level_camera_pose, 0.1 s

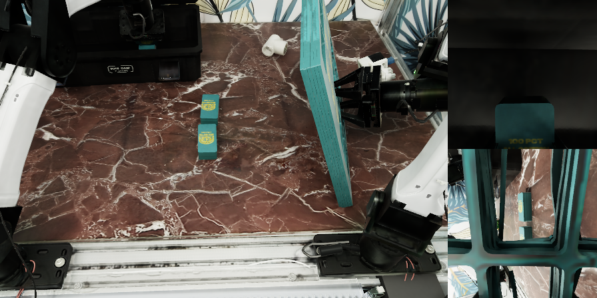R 213 444 479, -87 37 32, 38 93 -3, 50. L -194 502 757, -7 90 43, 99 2 11, 38. Camera 563, 1 78 62, 100 -1 0
R553611370413537532538593497050 L451625439493590543599502511038

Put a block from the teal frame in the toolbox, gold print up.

R553611370413537532538592497007 L453634439496591540600501508025
